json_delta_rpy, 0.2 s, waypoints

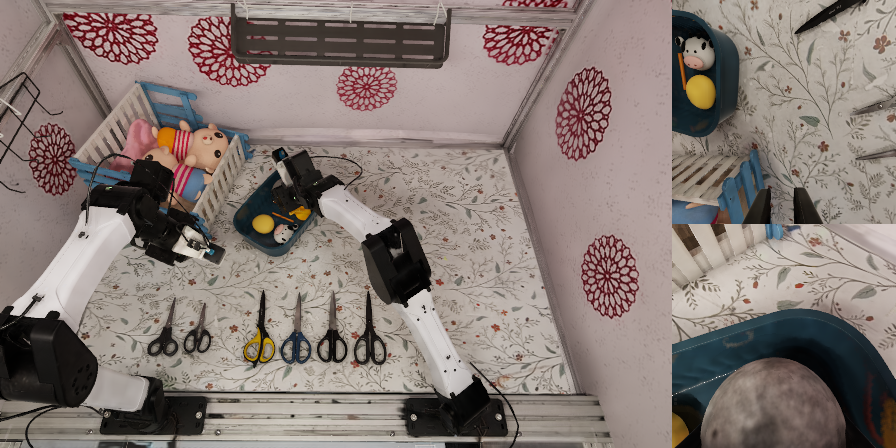R 536 68 53, 54 40 -74, 59 -81 -1, 66. L 300 240 168, 19 -23 -95, -88 39 -27, 14. Camera -107 -39 918, 53 -2 -85, 0 -100 2

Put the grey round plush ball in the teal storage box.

{"right": {"position": {"x": 0.3, "y": 2.8, "z": -2.9}, "rotation": {"roll": -0.1, "pitch": -0.3, "yaw": -0.2}, "grip": 0.67}, "left": {"position": {"x": 0.1, "y": 0.1, "z": -0.2}}}
